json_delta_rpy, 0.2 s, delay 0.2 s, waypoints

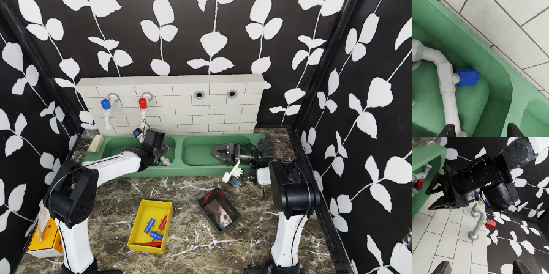R 379 -111 222, 12 99 5, -36 0 93, 56. L 487 122 122, 76 0 -65, 44 -74 51, 45. Camera -143 -71 889, 67 -1 -74, -1 -100 0

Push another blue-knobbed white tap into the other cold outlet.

{"right": {"position": {"x": 0.0, "y": 0.5, "z": 0.2}, "rotation": {"roll": 0.1, "pitch": 0.0, "yaw": 0.1}}, "left": {"position": {"x": 2.1, "y": 5.1, "z": -14.0}, "rotation": {"roll": -2.5, "pitch": 2.3, "yaw": 3.5}, "grip": 0.46}}
